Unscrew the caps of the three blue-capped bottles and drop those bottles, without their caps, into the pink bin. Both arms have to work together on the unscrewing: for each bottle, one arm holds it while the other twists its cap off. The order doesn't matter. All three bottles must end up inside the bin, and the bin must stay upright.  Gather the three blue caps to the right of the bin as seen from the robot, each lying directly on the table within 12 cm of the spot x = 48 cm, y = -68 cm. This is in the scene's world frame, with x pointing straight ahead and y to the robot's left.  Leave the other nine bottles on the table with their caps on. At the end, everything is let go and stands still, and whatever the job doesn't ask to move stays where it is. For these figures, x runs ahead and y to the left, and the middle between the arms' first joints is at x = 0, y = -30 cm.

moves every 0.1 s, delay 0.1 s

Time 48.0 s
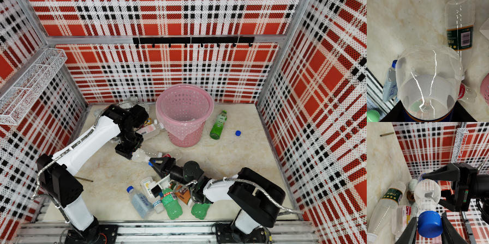C550 R467671339409501542503400508030 L445673349493600502541501591050

R504503498 L498500500
R502500498 L498500499
L498500499
hold
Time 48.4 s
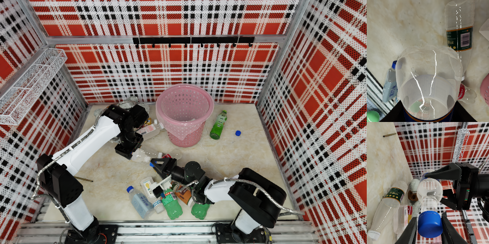C550 R468671338409501541502400508030 L444673349492600503541501591050

hold
hold
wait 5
R515502501493504498490 L503493501502504498490
R530502503486509496490 L507486502504508497490
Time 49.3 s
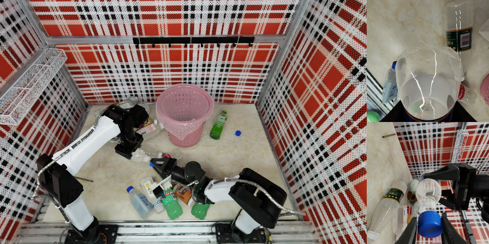C550 R468671338409502542502400509030 L444673350492600503541501591050

R557503505473517495490 L516468507511519494490
R574507507462524494490 L524450513517527490490
R586521508452529492490 L529436517522534489490
R589536507445532491490 L529431518525537489490
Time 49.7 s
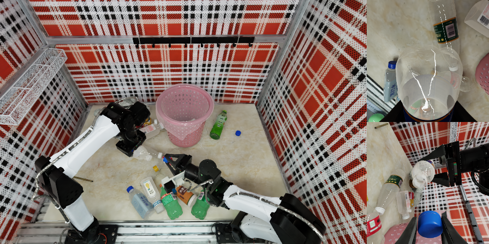C550 R490660340418508557510404527030 L450663352500599516558487580050

R590547506440534491490 L531435519526539492490
R591545503440536494490 L532439521528540495490
R591541502441538498490 L535443527530540497490
R589537499442539503490 L539445533533539498490
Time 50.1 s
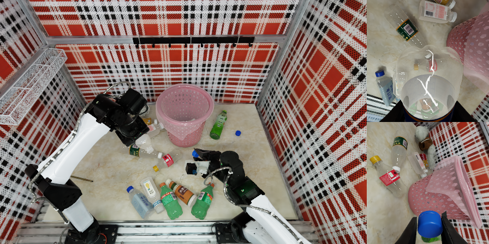C550 R521665347447542574526425561030 L459646356515592535582468548050

R582531502445540507490 L542451542536538499490
R575530506447541510490 L546456549538537501490
R566528515451542513490 L549463557541535502490
R560523523455544513490 L552463562543534502490
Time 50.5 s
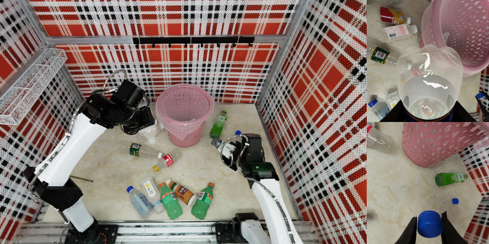C550 R550672355478575562563462568030 L468636366529580552592462506050

R554520535459548512490 L554466566546532503490
R552517546462551510490 L556468568547531503490
R548520553464553508490 L556472570547528504490
R545524555464554507490 L555471570547526504490
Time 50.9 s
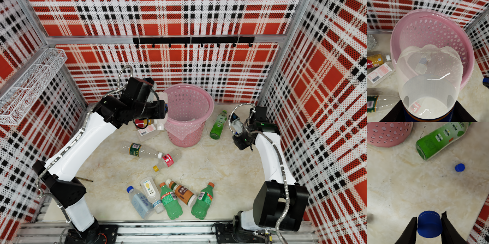C550 R566677375493592537592491539030 L481634382541563566591475467050

R541534549466551505490 L551477564541522504490
R536544543467549504490 L545485559535518504490
R522565521472536503490 L536496550524513503490
R511580505478525503490 L530499544516509501490
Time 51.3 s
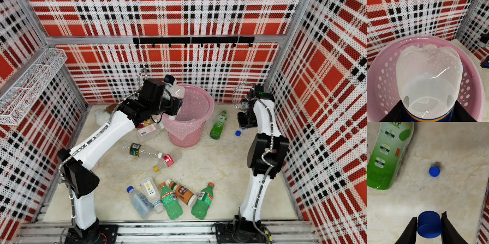C550 R579689400500598517600501495030 L495638398549549572584495446050

R502578487483514502490 L523508536509506501490
R500567492490508500490 L518510530504504501490
R501549499496504499490 L512502521504504499490
R502535502498503499490 L509494516504503498490
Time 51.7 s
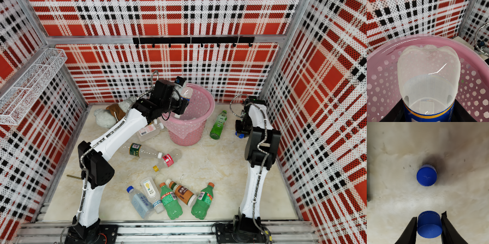C550 R579709396499600503599502484030 L501648406548553570582500443050

R502523501498502499490 L505489511504503497490
R501516499497501499490 L504485511505502496490
R499515495495501499490 L503485510505502495490
R499515492494501500490 L503486509505502495490
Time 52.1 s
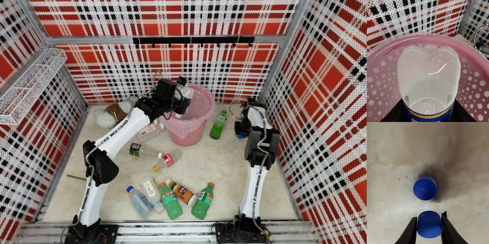C550 R580711399500600508599501484030 L501649407548554569582501443050

R499515491493501500490 L503485510506502495490
R499515490493501500490 L503486510506502495490
R499514491493500500490 L503486509506502495490
R499508493495500500490 L504487508505501496490
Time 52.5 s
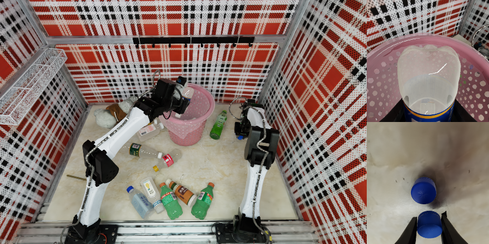C550 R580714398500600505599501483030 L501648408549552570581500442050

R500502495 L505490505504501497490
R500497498 L504494502
R500496500 L502498500
R500496502
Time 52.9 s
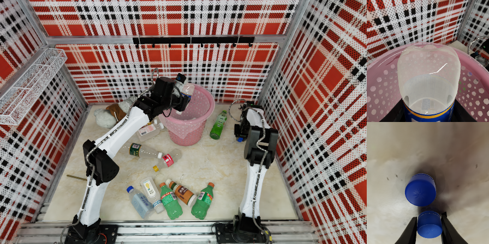C550 R580716396500600501598500483030 L502645409552548571581500441050

R500496503 L500502499
R501497503 L500503498
R500499502 L500503498
L500503498
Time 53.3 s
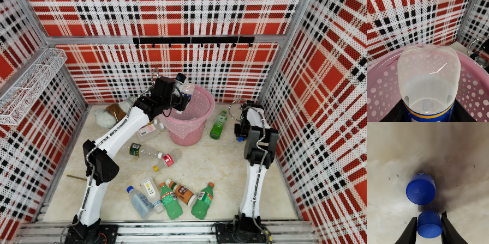C550 R580715397500600502598500483030 L502644409552548571581500441050

L500503499
L499503499
L499503499
L499502499
hold
L499498499
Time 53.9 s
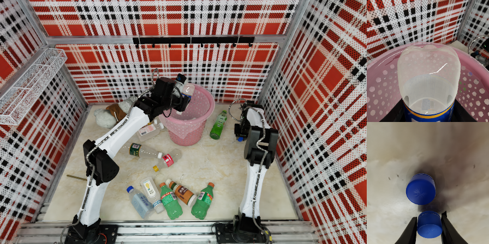C550 R580715397500600502598500483030 L502646409551548571581500441050

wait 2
L499498500
R500500500501500500523 L499498500500500500540
R500500500501500500523 L499498499500500500540
R500500499500500500520 L499498499500500500533
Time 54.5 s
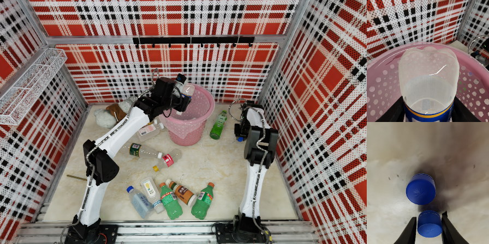C550 R580715397500600502598500483051 L502646409551548571581500441087

hold
R499500498
R500500498
L500498499
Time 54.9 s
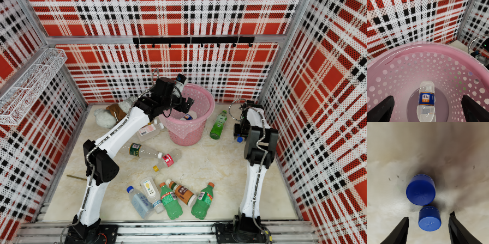C550 R580715397500600502598500483052 L502646409551549571581500441088

R500493499 L492493489
R500485499 L483489478
R500466500 L468483457501503504500
R500447501502500500500 L458470443503506506500
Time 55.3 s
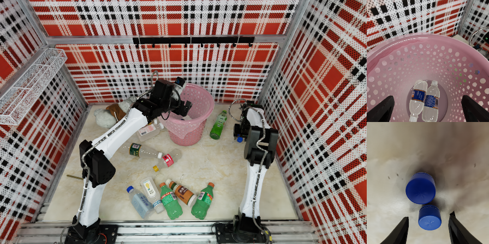C550 R580713396500600501598500483052 L497649403549555568581501441088

R500434496511500500500 L452470434505515516500
R499431485517500501500 L450480431504522525500
R490433474524499502500 L450507430500529534500
R484433479533498503500 L450533428495533540500
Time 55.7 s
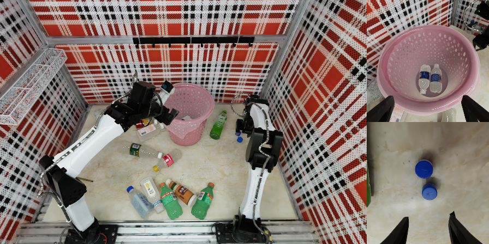C550 R579696390500600509598502482052 L482636381550558564569519430088

R472447482538497505500 L454556425492537542500
R463459486539496506500 L457564423491540541500
R456469489539496508500 L462568424490542538500
R450472491539495509500 L466567426491543534500
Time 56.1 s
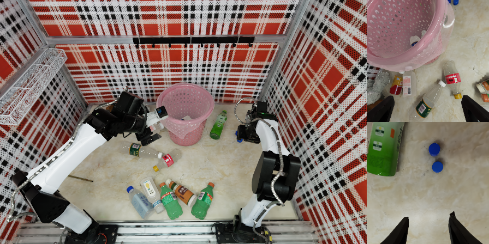C550 R570686375496592538598511485052 L468651360541580543529533410088

R447470493539494511500 L470567428490545530500
R448468492539494512500 L472567427489546528500
R449465491538494513500 L473564428488547524500
R448465488537494514500 L473562429487547521500
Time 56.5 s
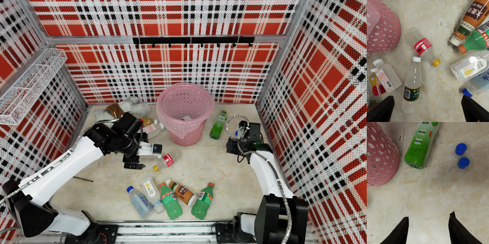C550 R554684365484576563597523496052 L459671339527594520480526405088

R453465489534494515500 L472559430486546518500
R458466490531494514500 L473557432484544516500
R470468497525496512500 L479544445486536512500
R478471501520497509500 L484532457488527508500
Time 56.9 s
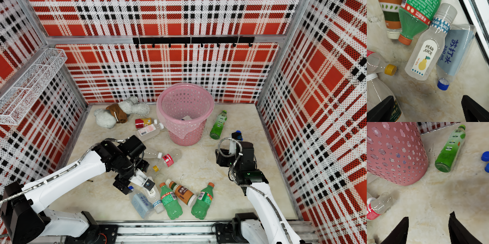C550 R541681357471556578593534510052 L451690320513599498439506421088

R488475506514499506500 L491516473492517504500
R494479507511500504500 L494508482493509501500
R497481508508501503500 L496504488495505500500
R498484507508501502500 L496504488495503500500
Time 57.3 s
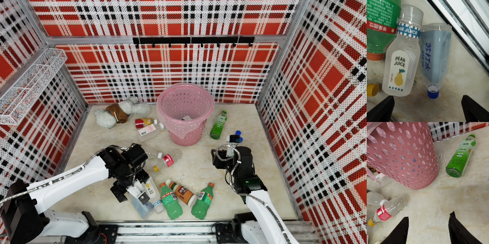C550 R538678357468549581592538513052 L450693317510599495429504430088

R498484506507500501500 L496504488495502501500
R498485506507500501500 L496504488494501501500
R498487505506500501500 L496503490495500502500
R499489504505500501500 L496502492496500502500
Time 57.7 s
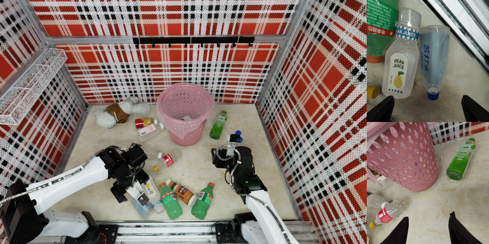C550 R538676358468546583591538514052 L450693316511599493428503431088

R499493502 L497502494497500502500
R500496501 L498502496
L499501498
hold
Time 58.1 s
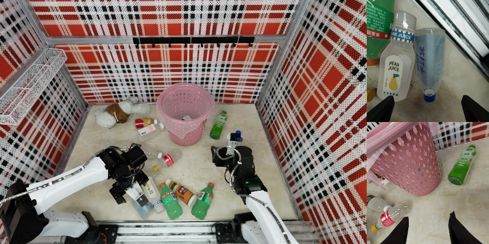C550 R538674358468543584591538515052 L449693314510599491428500431088

hold
hold
hold
hold
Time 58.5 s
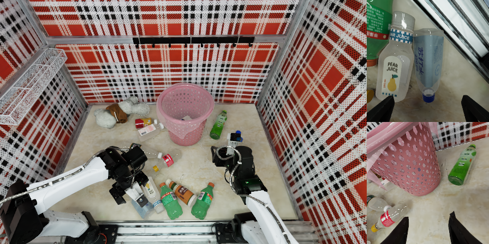C550 R538674358468543584591538515052 L449694314509599490428500431088

hold
hold
hold
L498509499500499500477
L497518497500499500477
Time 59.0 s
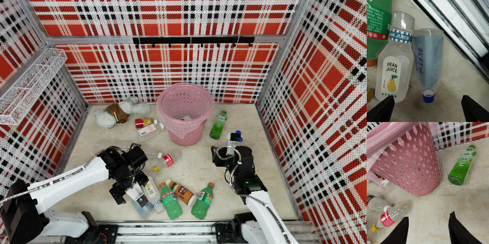C550 R538674358468543584591538515052 L449694314509599490428499431078

L497532496500499500487
L501535498
L505531502503498497500
L509526504504498496500
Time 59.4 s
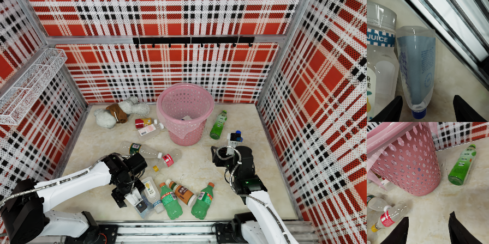C550 R538674358468543584591538515052 L446705310505599486428494431066

L510522506504498496500
L508519505504499496500
L506517504503499497500
L505512503502499497500
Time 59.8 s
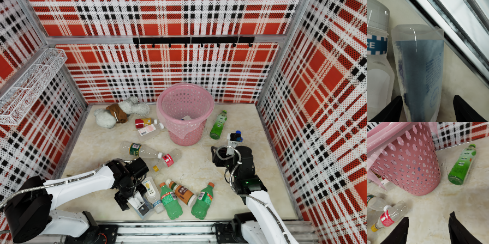C550 R538674358468543584591538515052 L447711310508599488428497431066

L504509502502499498500
L503509501
L502509500
L501508500
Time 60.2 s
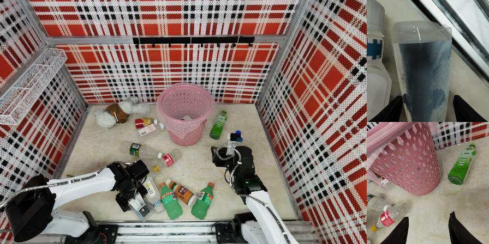C550 R538675358468543584591538515052 L447714310508599489428498431066

L502508501
L503508501
L503506502
L502503502
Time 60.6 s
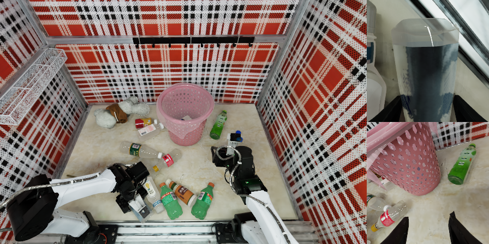C550 R538675358468543584591538515052 L447716309508599489428498431066

L502501503
L502501503
L502501502
L502501502
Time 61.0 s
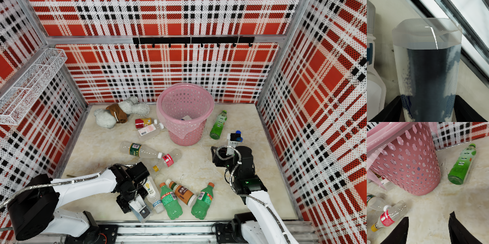C550 R538675358468543584591538515052 L448716310509599489428499430066

hold
hold
hold
hold
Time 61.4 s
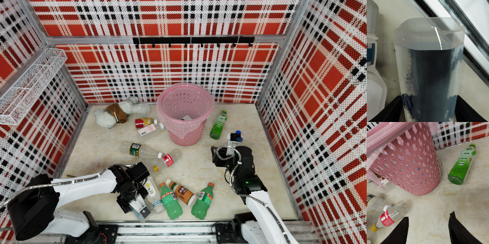C550 R538674358468543584591538515052 L448716310509599490429500430066

hold
R500500500500500500520 L499500500500500500460
R500500500500500500520 L499500500500500500460
R500500500500500500511 L499500500500500500460
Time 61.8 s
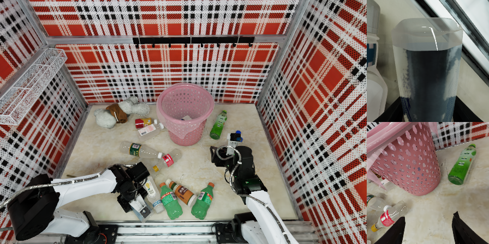C550 R538674358468543584591538515071 L448716310509599490429500430059

L499500500500500500460
L499500500500500500460
hold
L499485500
L500470500
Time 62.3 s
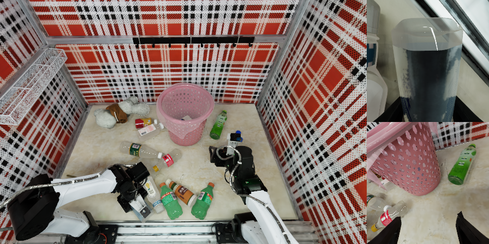C550 R538674358468543584591538515071 L448716310509599490429500430059

L500444502500495501490
L502423505500489501490
L498431507498470505490
L491450506495454509490
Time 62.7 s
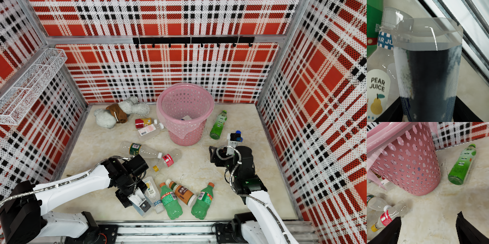C550 R538674358468543584591538515071 L452696314514599495435505424059

R496500499500499501500 L485471505492443513490
R493499497 L485478510493436513490
R480497491501495505500 L490479516496433512490
R468495486503492509500 L493479520498431511490
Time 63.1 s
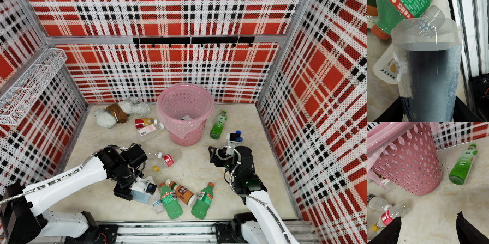C550 R535674358465543583590539517071 L449689316508599494486495401059

R457494482503490513500 L494481523500431510490
R453497481503489515500 L493483524501430509490
R451500482502489516500 L493485525502430508490
R452498483502490517500 L494485527503430508490
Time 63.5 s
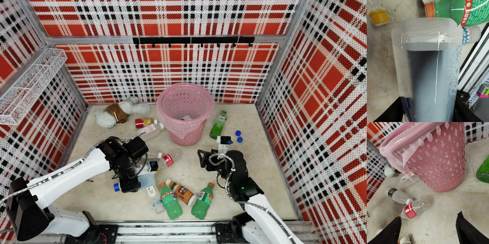C550 R520672351448535578581550532071 L448684322504600496550495413059

R451496486501490518500 L495485528503430508490
R450494487501490519500 L495486529504430507490
R450494489501489520500 L493487529505430507490
R449493489501489520500 L492487529506430507490
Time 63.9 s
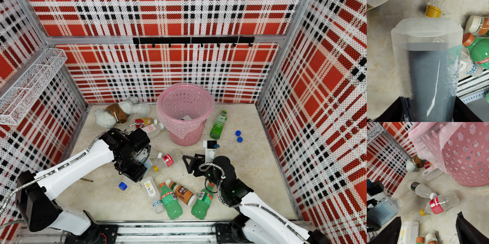C550 R502672345432528568567562542071 L449681330500600498593499463059

R449491490500488521500 L493487530506430507490
R448488489500487522500 L493488530507430506490
R448486489500486522500 L492488530508430506490
R447483489500484523500 L491489529508430506490
